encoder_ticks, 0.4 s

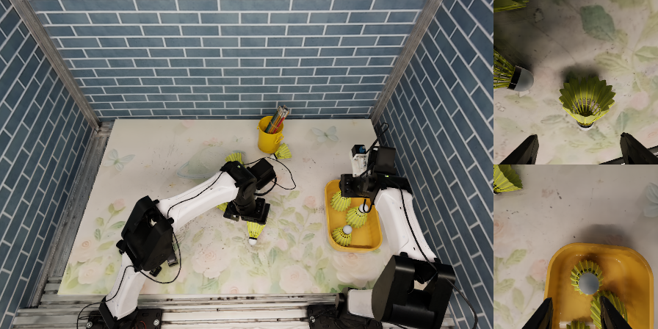R joints -12 79 61 -40 -9 -10, 346 -354 153, 53 4 -84, 1 -100 -4, 43. L joints -51 125 108 -69 6 -35, 269 -47 86, -3 -14 -99, -27 -95 14, 75. Camera -107 -22 926, 57 -2 -82, -2 -100 1
1910,2950,2746,1590,1948,1936,43,1470,3465,3282,1267,2121,1649,75

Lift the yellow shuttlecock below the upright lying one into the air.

1919,2933,2765,1565,1966,1945,43,1462,3476,3285,1271,2132,1636,74
